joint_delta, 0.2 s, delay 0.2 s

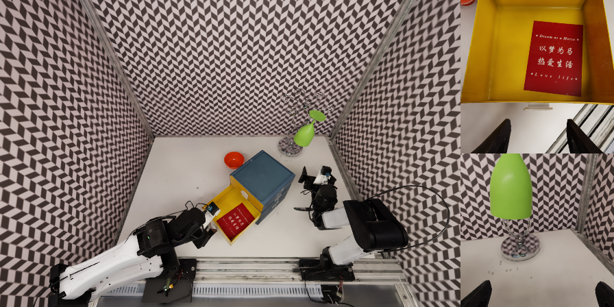R joints 4 90 13 74 14 3, 375 -323 155, 98 -18 -6, -19 -98 -3, 93. L joints -61 36 39 -55 -9 -11, 119 146 168, 42 -46 -78, -73 -68 1, 52. Camera -113 55 889, 63 2 -78, 1 -100 -2

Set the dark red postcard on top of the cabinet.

L563633607518560546502
